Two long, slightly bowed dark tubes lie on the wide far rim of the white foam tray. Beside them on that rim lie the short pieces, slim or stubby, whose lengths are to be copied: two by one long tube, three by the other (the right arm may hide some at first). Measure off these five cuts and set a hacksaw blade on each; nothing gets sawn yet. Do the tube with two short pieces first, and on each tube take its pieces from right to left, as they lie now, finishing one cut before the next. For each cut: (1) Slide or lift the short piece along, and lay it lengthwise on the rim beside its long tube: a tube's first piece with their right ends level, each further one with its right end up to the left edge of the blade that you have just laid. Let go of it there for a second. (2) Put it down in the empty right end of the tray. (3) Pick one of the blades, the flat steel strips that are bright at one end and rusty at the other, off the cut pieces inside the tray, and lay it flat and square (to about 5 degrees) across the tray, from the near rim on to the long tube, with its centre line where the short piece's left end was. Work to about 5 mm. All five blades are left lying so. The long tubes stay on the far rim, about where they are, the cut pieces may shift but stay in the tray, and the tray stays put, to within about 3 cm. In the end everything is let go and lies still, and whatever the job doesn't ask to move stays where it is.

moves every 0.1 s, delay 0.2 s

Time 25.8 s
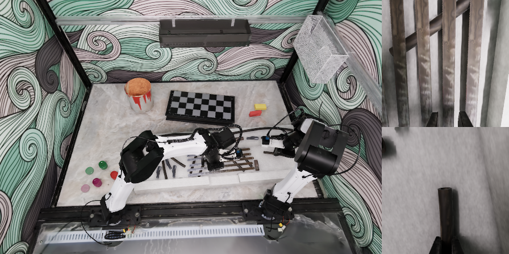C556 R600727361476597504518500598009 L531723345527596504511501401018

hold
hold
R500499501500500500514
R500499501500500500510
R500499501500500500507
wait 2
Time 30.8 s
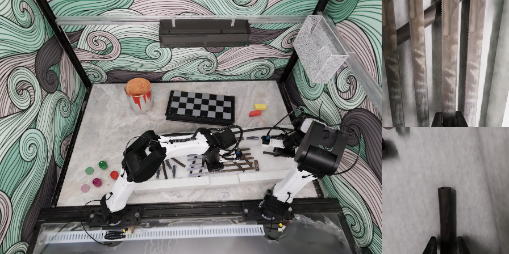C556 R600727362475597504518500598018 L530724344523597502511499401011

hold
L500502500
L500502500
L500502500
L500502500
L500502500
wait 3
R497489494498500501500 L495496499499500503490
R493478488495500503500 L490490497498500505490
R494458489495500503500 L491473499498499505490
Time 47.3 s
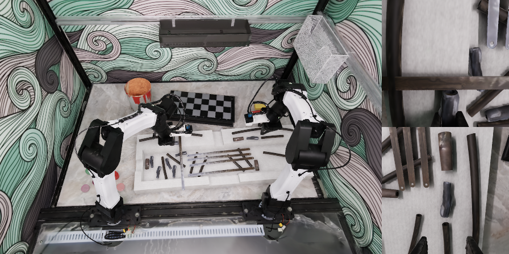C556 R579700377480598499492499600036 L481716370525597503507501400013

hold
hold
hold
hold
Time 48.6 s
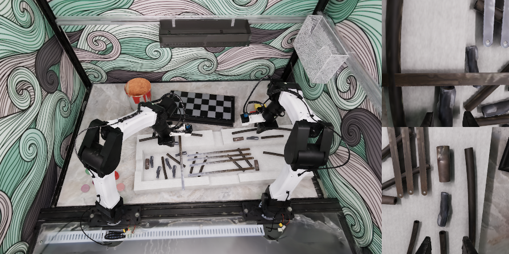C556 R573701378480598499489499599029 L480714370524597501508499400027

R459499499502505502500 L486471487501499498500
R457498498502505502500 L482472484502498498500
R470498499502505502500 L485479486
R471499499502506502500 L479488480500498498500
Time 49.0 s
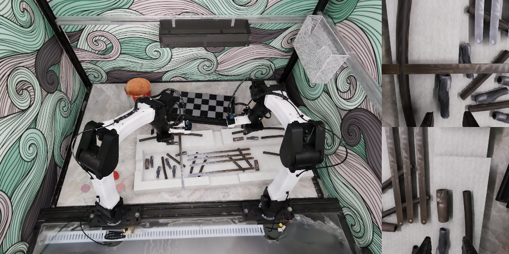C556 R558702377479598499488499599028 L479707369524597501508500400027

R469500499502506502500 L472496473498498499500
R461500498502505502500 L465497467498497498500
R470500498501504502500 L476493477500498497500
R471501499501504502500 L477492475500499497500
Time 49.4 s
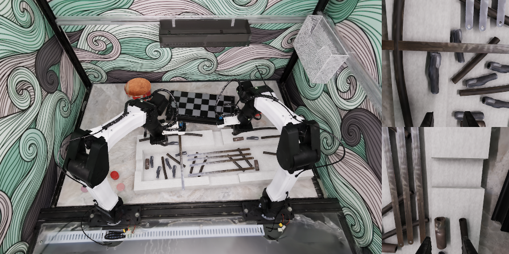C556 R547702376478597500489498599028 L473704364524597503511500401027

R468502501501505502500 L476495472499499497500
R460503501501504502500 L468498464497498498500
R468503502501503501500 L477497472498499498500
R469503505501504501500 L478496472498499497500
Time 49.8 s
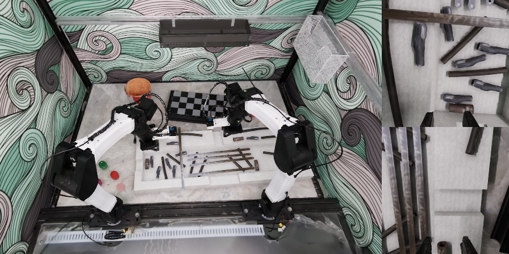C556 R536702374476597500489497599028 L464702357525597505515501401027

R467503506501505502500 L476498470497499497500
R460503506501505502500 L468499463497498497500
R469503504501504501500 L478498470497500498500
R469503504501504501500 L483499472498501498500
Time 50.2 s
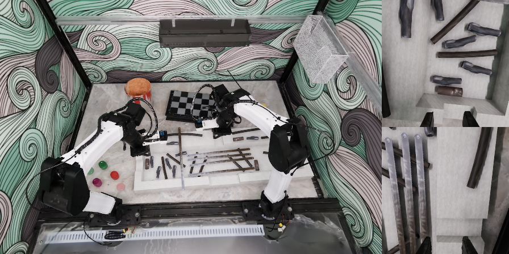C556 R527703373475597500489498599028 L457702352526596506518501402027

R467503505501505501500 L484500475497501497500
R460503505501505501500 L479502471497500497500
R454505503501504501500 L480500473498499497500
R455505503501504500500 L486500475498501497500
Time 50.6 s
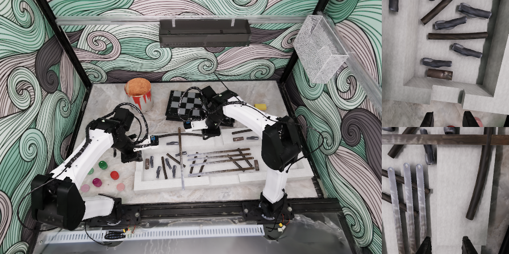C556 R514703372474597499489498599028 L449700345526596506521501402027

R457505505502505500500 L490501477498502497500
R458505506502505500500 L490502479498501498500
R460505506502505500500 L491502479498501498500
R464505507502505500500 L492501479498501497500
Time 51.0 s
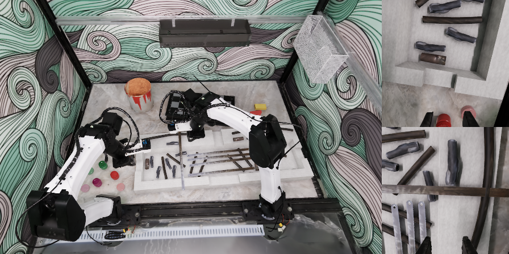C556 R498704370472596498489499599028 L443700340527596508523501403027

R473505505502504500500 L494502481497501497500
R480508505502504499500 L495502482497501497500
R485510506502504499500 L496502483497502497500
R486511507502504500500 L496502483498501497500
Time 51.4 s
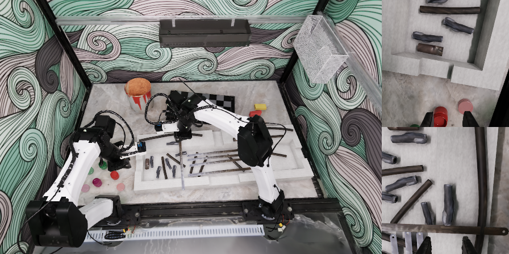C556 R486705370470595499489498599028 L440699338527596509524502403027

R488511507503503500500 L498502484498501497500
R488509509503503500500 L499502485498501497500
R488507509504502501500 L500502486498501497500
R492508509503502500500 L500503487498501497500
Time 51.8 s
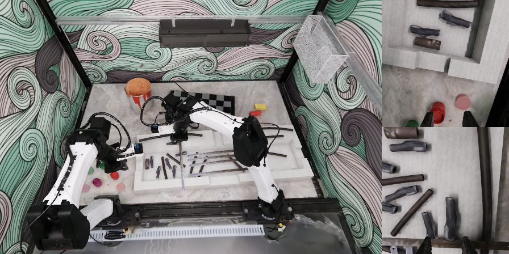C556 R482708369471596499491499600028 L437699335527596509525502403027

R496510507503502500500 L500503488499501497500
R498512507502502499500 L500503489
R498513506502502499500 L501502490
R500513505502502498500 L503502490499501497500
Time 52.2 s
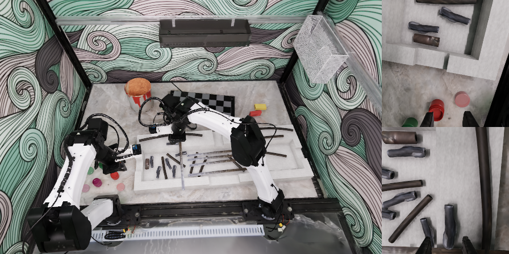C556 R480708369470595499491498600028 L436699335527596509525502403027

R500512505502502498500 L504502490499501497500
R501511505502502498500 L504502490499501497500
R501511505501502498500 L504503490498501497500
R501511505501502498500 L503502492498501498500
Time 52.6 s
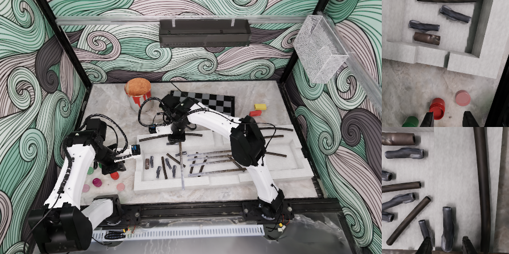C556 R480709369470595500491498600028 L435699334527596510525503403027

R501510504 L503501495
R501506503 L501500497
R500501502 L501500498
hold
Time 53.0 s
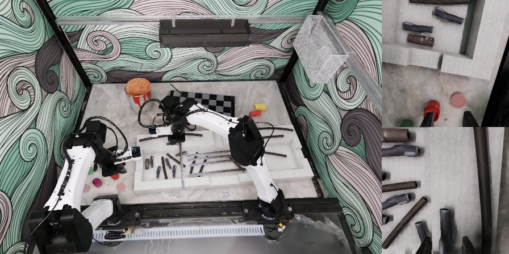C556 R480712370471596500492497600028 L436700332529595508524501403027

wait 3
R501498498500498500500
R502498497499495500500
R502495496500489500500
R502492496500484500500
R504490493501484501500
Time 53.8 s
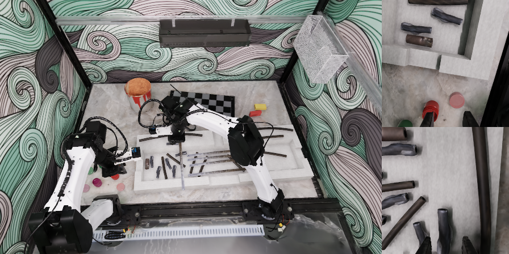C556 R480712371472596501492496600028 L436700332529595508524501403027

R505489491501486502500
R506491490500490502500
R507491490500493502500
R505487491501495504500
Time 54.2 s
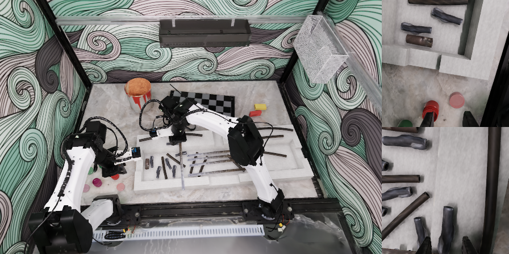C556 R481713369474596499480496598028 L436700332529595508524501403027

R504485492502497505500
R501482494502497506500
R501485494501497505500
R501488494500497504500
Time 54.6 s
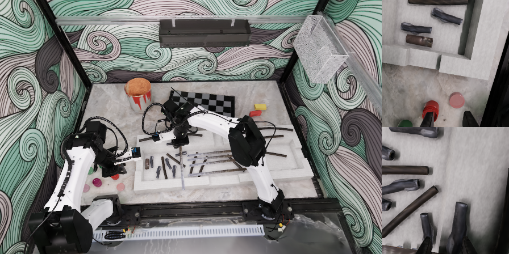C556 R484715367475597498477497597028 L436700332529595508524501403027

R500488495500497503500
R500488495499497503500
R500488495499497503500
R500488495499497503500
